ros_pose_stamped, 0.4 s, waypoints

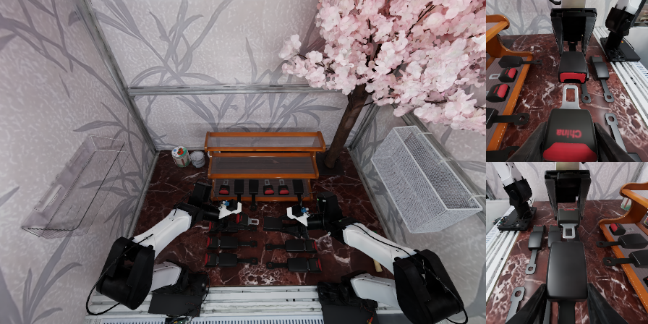R 200 -72 140, 2 93 -36, 100 -2 1, 46. L 207 90 147, 3 -90 -43, -100 -2 -1, 50. Camera -125 51 905, 63 5 -77, 6 -100 -1
right_pose: {position: {x: 0.2004, y: -0.0723, z: 0.1399}, orientation: {x: -0.587, y: -0.581, z: -0.404, w: 0.393}}
right_gripper: {position: 0.0457}
left_pose: {position: {x: 0.2068, y: 0.0901, z: 0.1471}, orientation: {x: 0.601, y: -0.594, z: 0.386, w: 0.370}}
left_gripper: {position: 0.0502}

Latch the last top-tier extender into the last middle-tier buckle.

right_pose: {position: {x: 0.1959, y: -0.0706, z: 0.1441}, orientation: {x: -0.583, y: -0.581, z: -0.400, w: 0.404}}
right_gripper: {position: 0.0000}
left_pose: {position: {x: 0.1967, y: 0.0891, z: 0.1448}, orientation: {x: 0.597, y: -0.590, z: 0.382, w: 0.386}}
left_gripper: {position: 0.0086}
